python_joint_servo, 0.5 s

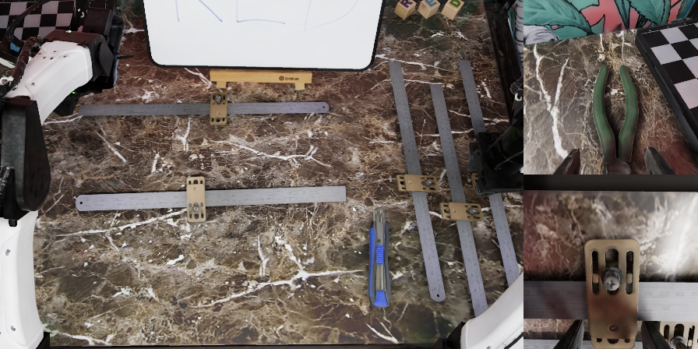R joints -20 113 73 -50 -1 68, 325 -422 22, -1 1 -100, -100 -2 1, 44. L joints -7 139 106 -50 -55 -82, 493 372 54, 19 79 -58, 97 -23 1, 51. Camera 3 -14 839, 38 -2 -93, -1 -100 2
right.servo_j([-0.347, 1.973, 1.274, -0.879, -0.014, 1.184])
right.gripper.move(0.044)
left.servo_j([-0.127, 2.422, 1.847, -0.875, -0.962, -1.434])
left.gripper.move(0.051)

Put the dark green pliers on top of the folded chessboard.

right.servo_j([-0.348, 1.873, 1.264, -0.879, -0.011, 1.184])
right.gripper.move(0.045)
left.servo_j([-0.105, 2.495, 1.850, -0.787, -0.961, -1.412])
left.gripper.move(0.050)
